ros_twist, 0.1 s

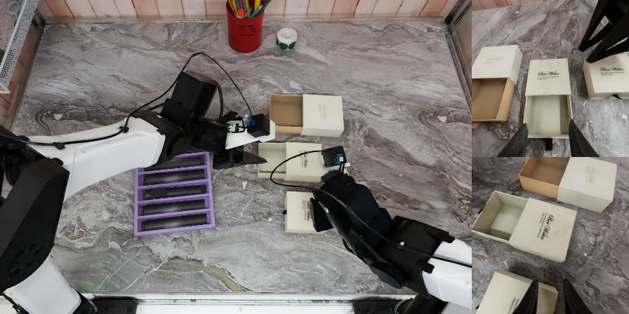R 236 -157 62, 68 15 -72, 24 -97 2, 27. L 312 -32 87, 2 -84 -54, -99 4 -9, 43. Camera 29 8 693, 40 1 -92, 0 -100 -1

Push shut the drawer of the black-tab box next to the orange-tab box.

right_twist: {linear: {x: 0.030, y: -0.004, z: -0.010}, angular: {x: 0.02, y: 0.00, z: 0.01}}
right_gripper: {position: 0.027}
left_twist: {linear: {x: 0.033, y: 0.013, z: -0.021}, angular: {x: 0.04, y: 0.00, z: 0.01}}
left_gripper: {position: 0.043}
